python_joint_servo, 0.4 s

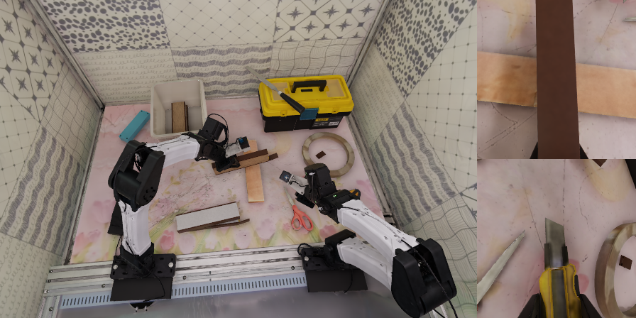R joints 22 54 21 -19 9 -43, 241 -239 72, 62 8 -78, 70 -51 50, 33. L joints -32 115 74 -21 27 41, 351 -3 62, 11 -62 -78, -98 -18 1, 22. Camera -158 9 920, 52 -2 -85, -4 -100 0
right.servo_j([0.381, 0.935, 0.358, -0.325, 0.155, -0.758])
right.gripper.move(0.033)
left.servo_j([-0.557, 2.010, 1.299, -0.369, 0.471, 0.713])
left.gripper.move(0.022)

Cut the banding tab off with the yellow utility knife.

right.servo_j([0.592, 1.088, 0.409, -0.068, 0.582, -0.886])
right.gripper.move(0.000)
left.servo_j([-0.552, 2.031, 1.294, -0.323, 0.475, 0.730])
left.gripper.move(0.000)
